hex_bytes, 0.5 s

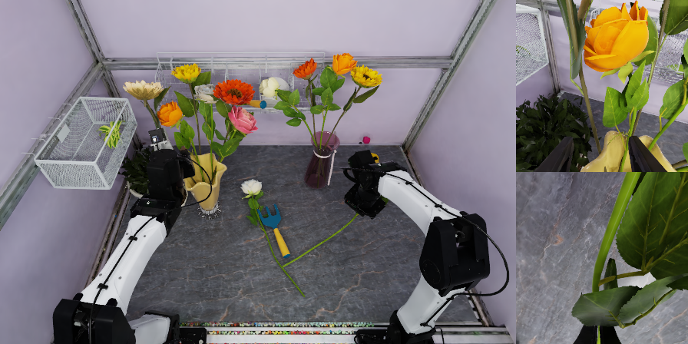R 322 784 494, 12 97 20, 71 5 -71, 5. L -233 577 553, -18 23 96, 97 -12 22, 48. Camera 889, 0 77 64, 100 0 0

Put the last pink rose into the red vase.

90370D52A90EA2E6F0FFF77F7E958A7F8803800775
